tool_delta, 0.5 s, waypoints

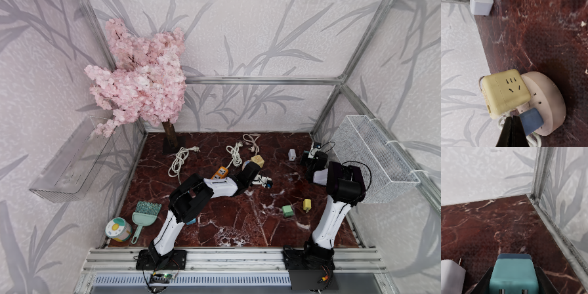R 515 834 643, 23 37 90, 97 0 -25, 40. L 181 807 520, 44 52 73, -27 86 -44, 0. Camera 890, 0 77 64, 100 0 0

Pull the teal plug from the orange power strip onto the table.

R473510513496502502460 L500500501501500500500
